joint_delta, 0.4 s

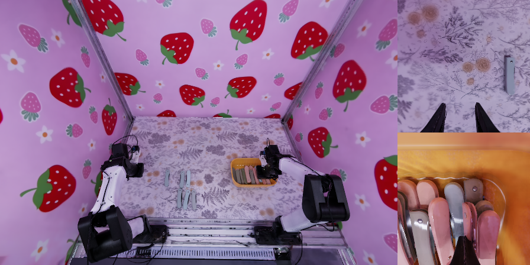R joints 1 90 48 -41 0 1, 286 -296 36, 20 0 -98, -1 -100 0, 0. L joints 18 71 51 -50 7 17, 261 368 126, 36 -1 -93, -1 -100 1, 34. Camera -104 52 895, 63 1 -78, 1 -100 0

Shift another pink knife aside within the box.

R493504497500500485500 L500500500500500500499
